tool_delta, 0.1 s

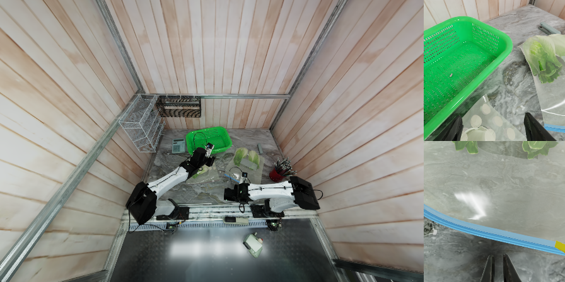R 207 821 270, 22 79 58, 96 -8 -26, 11. L -3 706 452, 48 52 71, 83 0 -56, 64. Camera 886, 0 77 63, 100 0 0

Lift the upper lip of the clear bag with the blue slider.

R505465514510523500490 L500500500500500500501
